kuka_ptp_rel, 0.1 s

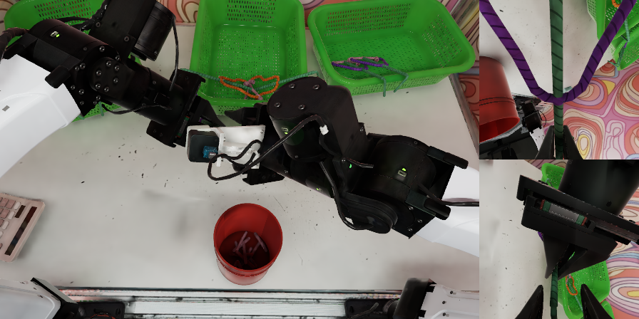R joints 57 74 67 -26 11 -48, 247 9 272, 61 59 -52, 71 -12 69, 37. L joints -32 90 88 -59 32 -93, 269 35 241, 8 -67 -74, 79 -42 46, 7. Camera -16 15 690, 45 -3 -89, -1 -100 3

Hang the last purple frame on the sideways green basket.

R: PTP_REL {A1 -0.08, A2 0.01, A3 0.09, A4 -0.10, A5 -0.07, A6 -0.04}
R: GRIP(37.6)
L: GRIP(4.4)
